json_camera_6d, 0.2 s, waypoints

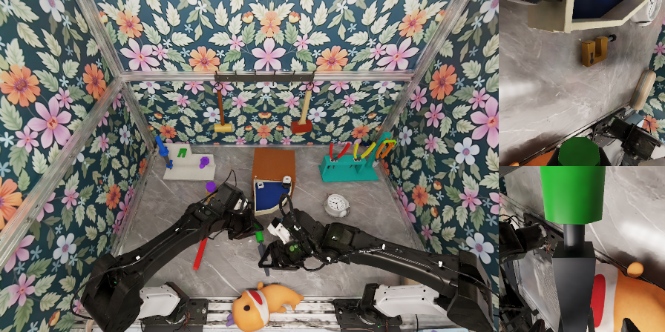R 57 293 697, -69 56 47, 70 35 62, 51. L 27 210 773, 70 38 60, 69 -56 -46, 22. Camera 889, -1 -64 -77
{"right": {"position": [0.057, 0.293, 0.697], "rotation": [-0.183, -0.752, 0.634, 0.704, 0.349, 0.618], "gripper": 0.051}, "left": {"position": [0.027, 0.210, 0.773], "rotation": [-0.164, -0.738, 0.655, 0.692, -0.559, -0.457], "gripper": 0.022}}

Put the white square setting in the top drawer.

{"right": {"position": [0.051, 0.293, 0.700], "rotation": [-0.173, -0.750, 0.639, 0.701, 0.362, 0.615], "gripper": 0.052}, "left": {"position": [0.027, 0.210, 0.773], "rotation": [-0.164, -0.737, 0.655, 0.693, -0.559, -0.456], "gripper": 0.000}}
